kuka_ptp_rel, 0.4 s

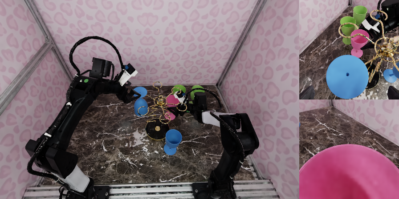R joints 4 106 56 20 -45 -23, 451 -145 135, 54 76 -36, 81 -58 0, 78. L joints -19 95 107 -55 32 25, 380 76 350, 40 -71 -59, -86 -51 3, 93. Camera -102 16 858, 64 -2 -77, -3 -100 0

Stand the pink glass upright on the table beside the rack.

R: GRIP(65.0)
L: GRIP(93.8)
